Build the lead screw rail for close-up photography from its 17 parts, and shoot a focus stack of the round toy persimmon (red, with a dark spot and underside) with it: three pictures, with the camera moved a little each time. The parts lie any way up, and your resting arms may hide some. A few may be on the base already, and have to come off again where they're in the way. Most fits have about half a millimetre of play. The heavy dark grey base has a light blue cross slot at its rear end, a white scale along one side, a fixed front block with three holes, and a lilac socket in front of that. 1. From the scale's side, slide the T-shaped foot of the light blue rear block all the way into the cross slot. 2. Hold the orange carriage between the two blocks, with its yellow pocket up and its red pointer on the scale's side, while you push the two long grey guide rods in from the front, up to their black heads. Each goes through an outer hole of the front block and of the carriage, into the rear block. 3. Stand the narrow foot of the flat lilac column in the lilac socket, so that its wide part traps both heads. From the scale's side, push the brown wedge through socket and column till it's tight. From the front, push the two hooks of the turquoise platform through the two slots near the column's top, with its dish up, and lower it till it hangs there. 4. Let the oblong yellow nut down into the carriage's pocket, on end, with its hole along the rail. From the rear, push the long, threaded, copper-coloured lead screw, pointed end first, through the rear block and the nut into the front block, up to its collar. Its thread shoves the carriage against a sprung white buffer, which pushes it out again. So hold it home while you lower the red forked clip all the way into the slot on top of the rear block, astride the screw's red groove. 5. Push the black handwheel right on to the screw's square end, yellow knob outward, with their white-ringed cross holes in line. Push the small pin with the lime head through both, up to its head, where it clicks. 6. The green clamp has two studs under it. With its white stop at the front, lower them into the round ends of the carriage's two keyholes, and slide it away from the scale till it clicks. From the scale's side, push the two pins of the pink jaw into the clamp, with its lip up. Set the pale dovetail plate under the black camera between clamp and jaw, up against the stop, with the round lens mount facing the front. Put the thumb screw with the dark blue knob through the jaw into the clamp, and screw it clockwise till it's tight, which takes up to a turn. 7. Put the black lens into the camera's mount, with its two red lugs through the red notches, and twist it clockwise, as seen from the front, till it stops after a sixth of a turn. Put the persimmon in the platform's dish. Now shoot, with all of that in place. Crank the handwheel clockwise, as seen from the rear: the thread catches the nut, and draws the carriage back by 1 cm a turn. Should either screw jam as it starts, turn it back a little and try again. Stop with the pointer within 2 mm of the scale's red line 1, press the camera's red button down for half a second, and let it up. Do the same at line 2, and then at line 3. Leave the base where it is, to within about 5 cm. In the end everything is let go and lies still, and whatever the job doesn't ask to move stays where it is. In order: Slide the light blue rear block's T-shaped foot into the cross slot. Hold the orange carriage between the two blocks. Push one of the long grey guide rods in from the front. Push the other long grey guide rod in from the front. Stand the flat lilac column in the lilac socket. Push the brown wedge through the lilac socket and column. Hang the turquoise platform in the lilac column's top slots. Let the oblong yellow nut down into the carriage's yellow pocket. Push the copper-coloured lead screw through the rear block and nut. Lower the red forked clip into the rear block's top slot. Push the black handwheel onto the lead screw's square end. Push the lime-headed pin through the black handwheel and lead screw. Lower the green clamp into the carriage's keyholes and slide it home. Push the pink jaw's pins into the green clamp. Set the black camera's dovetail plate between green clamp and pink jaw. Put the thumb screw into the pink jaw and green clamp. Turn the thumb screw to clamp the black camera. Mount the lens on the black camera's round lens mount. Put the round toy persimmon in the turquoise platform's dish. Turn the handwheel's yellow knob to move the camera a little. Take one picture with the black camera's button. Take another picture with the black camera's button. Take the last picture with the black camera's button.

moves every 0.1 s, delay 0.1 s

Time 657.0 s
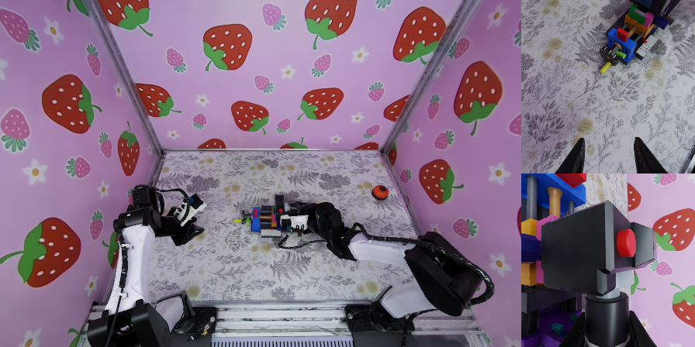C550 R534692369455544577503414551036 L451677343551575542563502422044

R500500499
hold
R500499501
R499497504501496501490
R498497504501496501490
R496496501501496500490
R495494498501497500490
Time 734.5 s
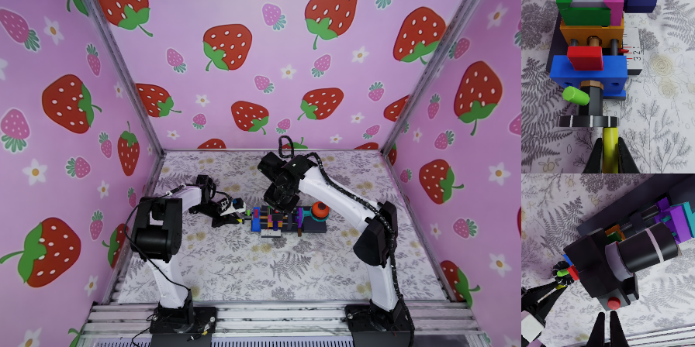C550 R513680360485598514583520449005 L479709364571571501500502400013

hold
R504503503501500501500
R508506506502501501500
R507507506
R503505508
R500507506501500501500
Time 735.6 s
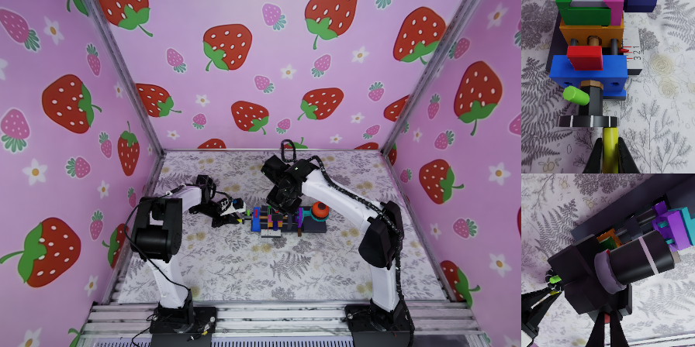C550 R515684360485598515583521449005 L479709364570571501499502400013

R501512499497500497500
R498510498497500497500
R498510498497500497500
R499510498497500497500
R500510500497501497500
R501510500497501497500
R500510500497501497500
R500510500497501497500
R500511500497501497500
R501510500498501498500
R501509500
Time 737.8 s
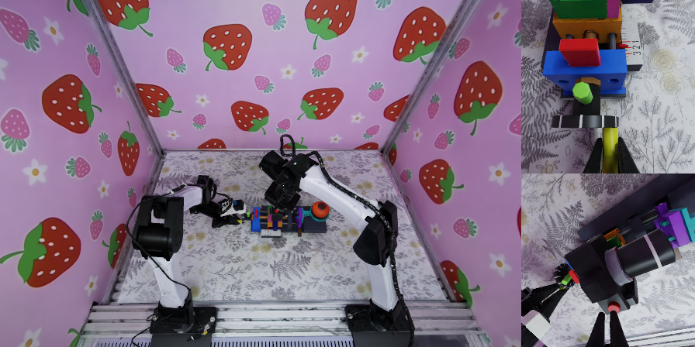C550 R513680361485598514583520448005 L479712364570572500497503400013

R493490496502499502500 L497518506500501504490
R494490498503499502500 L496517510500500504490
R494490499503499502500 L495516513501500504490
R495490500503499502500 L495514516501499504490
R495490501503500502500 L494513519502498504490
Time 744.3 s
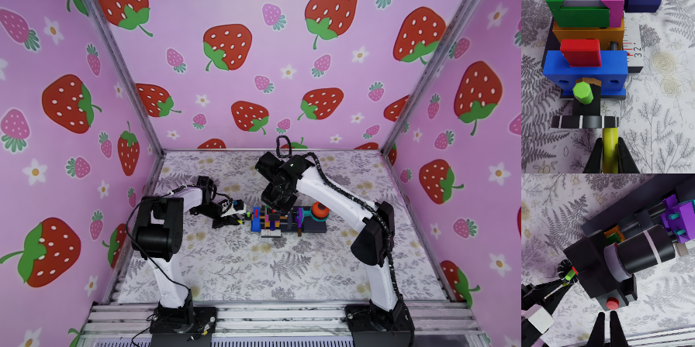C550 R511680360484598515583521449005 L479711364570571501499502400013

hold
R500504501
R501508501
R501511501
R501512500
R501515500
R501516500499500499500
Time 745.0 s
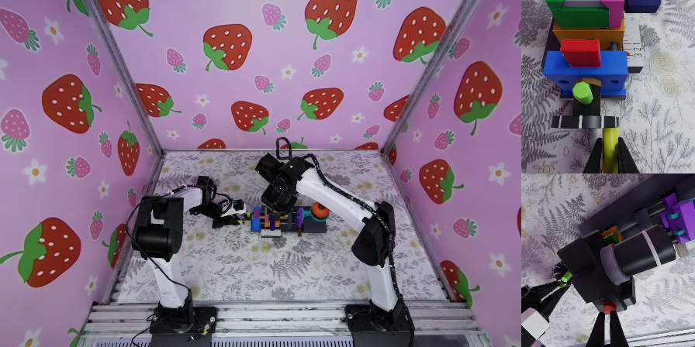C550 R511682360485598514583520449005 L479711364570571501499502400013

R501514500
R501513500499500498500
R502515499498500497500
R503517498497500496500
R503517498497500496500
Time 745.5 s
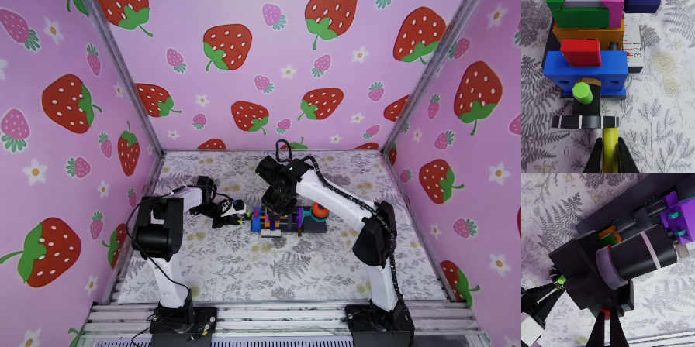C550 R512683360485598514583520449005 L479711364570571501499502400013

R502515499497500497500
R501512500498500498500
R501512500498500497500
R501512500498500497500
R501512500498500497500
R501512500498500497500
R501512500498500497500
R501512500498500497500
R501512500498500498500
R501511500
R501510500
R501510499
R500502501499500499500
R499496502500500500500
R499492503
R498488503502500501500
R498486504502500502500
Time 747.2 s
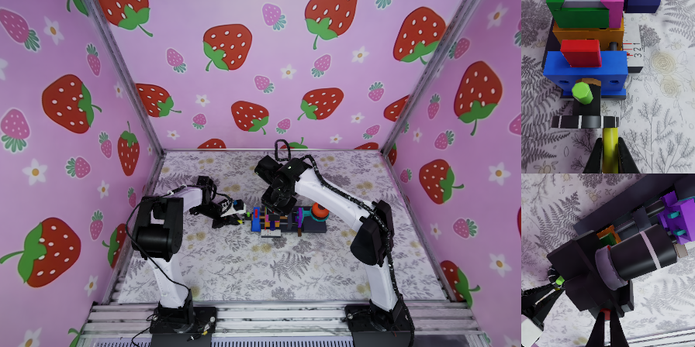C550 R512683360487598513584518448005 L479711364570571501499502400013

R499488503502500502500
R499487502 L500500500500500500522
R500485501 L500501500500500500521
R500482502 L500501500500500500517
R501481501 L498503501
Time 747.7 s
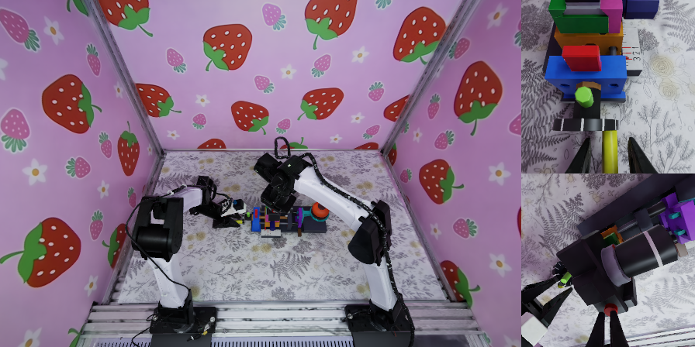C550 R511681361486598513584519448005 L480710364572569500499502400033

R501485500 L497503501
R502489500 L497503501
R502492500 L498504500
R501492501 L498504500
R500492501 L498504500
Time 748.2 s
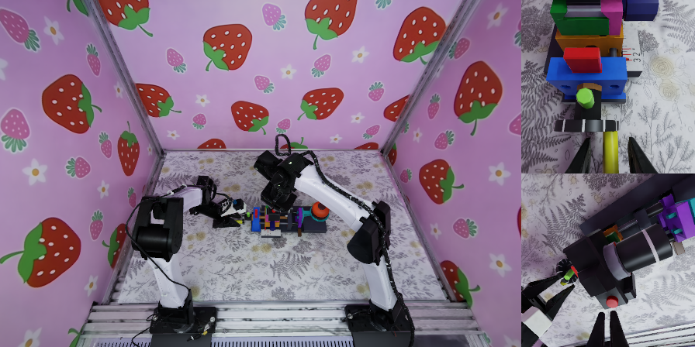C550 R511679360486598513584519448005 L480710364572569501499502400033

R500492502 L497503500
R500492502 L498503499
R500493501 L499502499
R501495501
R501496500
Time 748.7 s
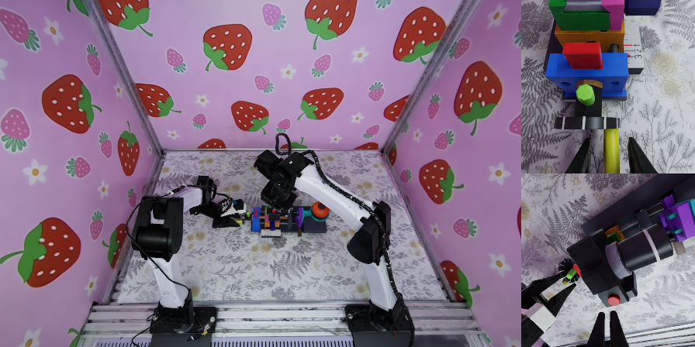C550 R511678361486598514583519448005 L480711364571571501499503400033

R501496500
R501496500
R501496500
R501496500
R500496500
R500496500
R500496500
R500496500
R500497500
R500497500
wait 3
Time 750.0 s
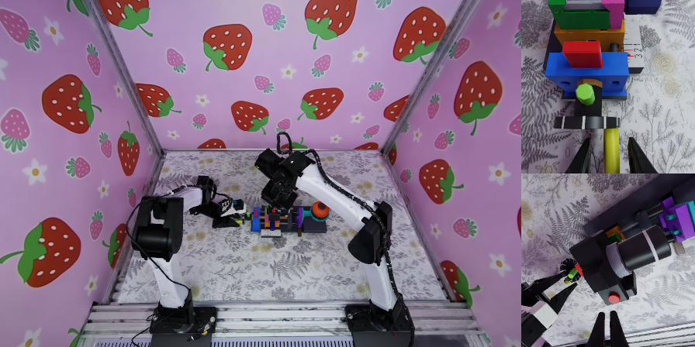C550 R511677361485598514583520449005 L480711364571571501499503400033

hold
hold
R500492500500500500540 L493493501
R500482500499499501540 L487484503501500500500
R511476496499499500527 L482478503
R523482489496499498506 L478472505
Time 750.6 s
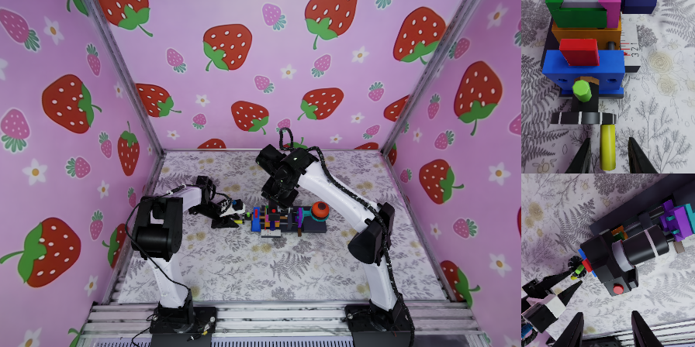C550 R511668362481596519582526450046 L477710364570571500499501400033

R524499486493499495500 L484476502
R524499484495499497500 L481471496502502501517
R523499483497499499500 L476466493502502501517
R521501484 L473462494503501501509
R516500490 L472461491504501501500
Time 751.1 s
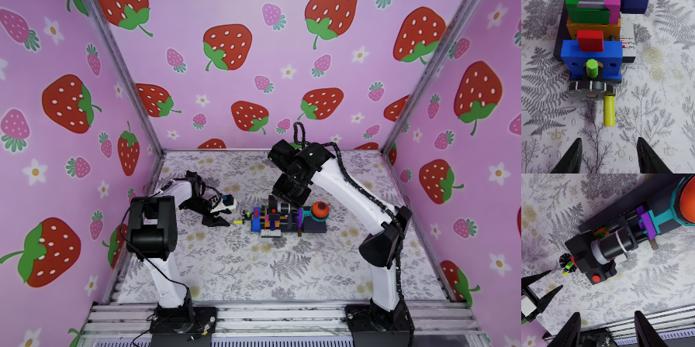C550 R522665356485598514583520449049 L468703364570571500501500400050

R511504494 L476465485503502502500
R508508494 L480469483502503502500
R506509495 L483472485502503502500
R501507497 L488477489502503502500
R498507499 L490479490502503501500
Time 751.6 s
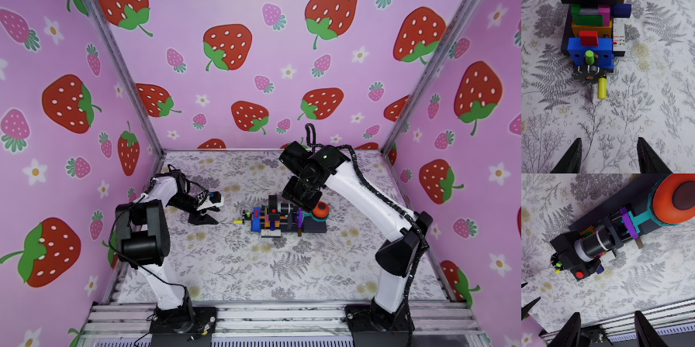C550 R527664353484598515583521449049 L461695360570571500500500400050

R497507500 L492480491503502501500
R497508500 L491480492503501501500
R497508500499500499500 L492480492504501501500
R497507500 L492480493503501501500
R497506500 L493481493503501501500
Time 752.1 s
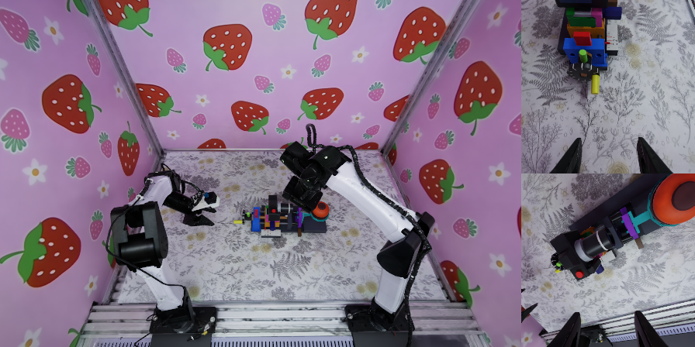C550 R527664354484598515583522449049 L458692358570571499499500400050

R498506500 L494482495503501501500
R498505500 L497485495503501501500
R499504500 L499487496503501500500
R499502501 L499488497
R499502501 L499488498
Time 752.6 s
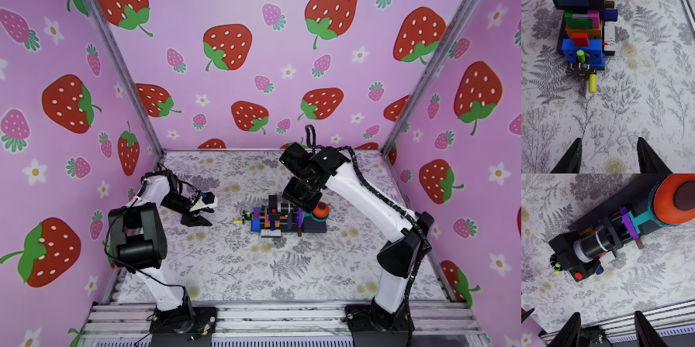C550 R527665354484598515583522449049 L457691357571571499499500400050

R499502501 L499488498
R499502501 L499488498
R500502501 L499488498
L499489498
L499492500
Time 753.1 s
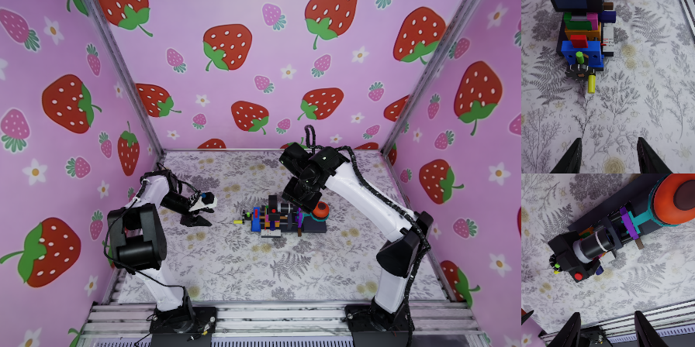C550 R527666354484598515583521449049 L457689356571571500498501400050

L500496500
hold
hold
hold
hold
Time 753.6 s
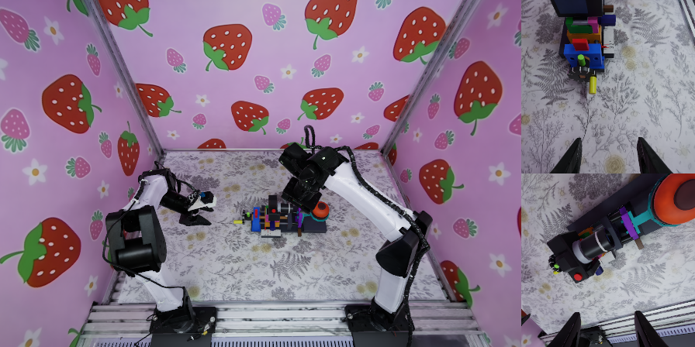C550 R527666354484598514583521449049 L457688356570571500498502400050

hold
hold
hold
hold
hold
